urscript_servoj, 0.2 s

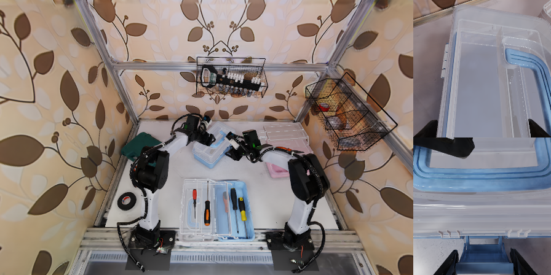R joints 22 110 69 -7 -21 -21, 431 -63 84, 45 58 -68, 78 -62 -1, 47. L joints -20 119 92 -20 21 4, 498 59 122, 48 -55 -68, -60 -77 20, 79. Camera -130 60 882, 64 1 -77, 1 -100 0
servoj([0.3882, 1.9118, 1.2059, -0.1145, -0.3720, -0.3594]) # right
rq_move(126) # right
servoj([-0.3576, 2.0731, 1.6069, -0.3536, 0.3665, 0.0753]) # left
rq_move(38) # left

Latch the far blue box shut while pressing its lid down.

servoj([0.4020, 1.9158, 1.3653, -0.3694, -0.3244, -0.3837]) # right
rq_move(135) # right
servoj([-0.3545, 2.1027, 1.5899, -0.3919, 0.3691, 0.1021]) # left
rq_move(80) # left
